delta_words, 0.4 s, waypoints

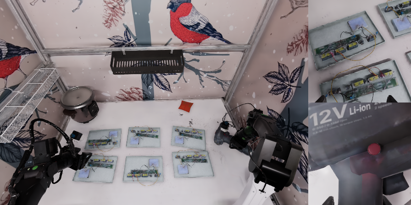R 427 750 418, -14 98 13, 71 0 71, 47. L -331 655 323, 26 71 65, 93 -1 -36, 60. Camera 807, -1 71 70, 100 1 0

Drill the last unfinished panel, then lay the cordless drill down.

R right 4 down 34 away 2 tipaway 0 close 44 L up 1 cw 1 open 1
